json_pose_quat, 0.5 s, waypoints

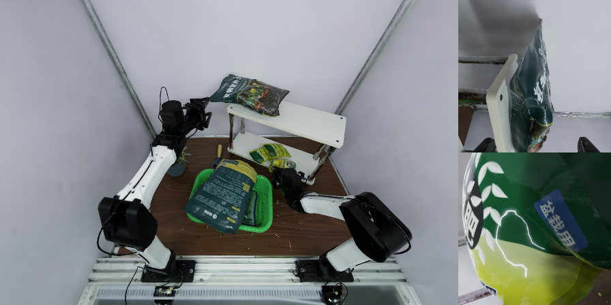R 413 -171 101, 90 9 -43, -42 -4 -91, 21. L 516 151 413, 85 -53 -3, 4 1 100, 65. Camera -49 62 792, 65 0 -76, 0 -100 -1
{"right": {"position": [0.413, -0.171, 0.101], "rotation": [0.397, -0.626, 0.567, -0.360], "gripper": 0.021}, "left": {"position": [0.516, 0.151, 0.413], "rotation": [0.614, 0.621, 0.358, 0.331], "gripper": 0.065}}

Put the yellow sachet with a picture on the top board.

{"right": {"position": [0.332, -0.166, 0.188], "rotation": [0.405, -0.614, 0.565, -0.373], "gripper": 0.015}, "left": {"position": [0.515, 0.151, 0.413]}}
